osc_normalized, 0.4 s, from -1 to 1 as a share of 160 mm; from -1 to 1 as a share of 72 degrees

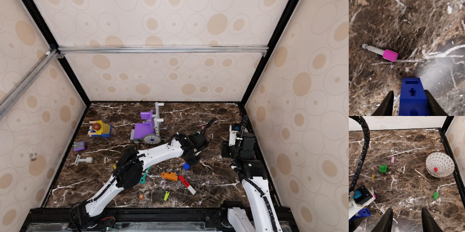R 278 -320 209, 76 -4 -65, -5 -100 0, 41. L 273 -159 43, 16 -20 -97, -78 -63 0, 41. Camera -109 -58 888, 64 -1 -77, 0 -100 1

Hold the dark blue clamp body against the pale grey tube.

[0.000, 0.000, 0.000, 0.000, 0.000, 0.000, 0.15, 0.006, 0.007, -0.007, 0.000, 0.000, 0.002, 0.24]
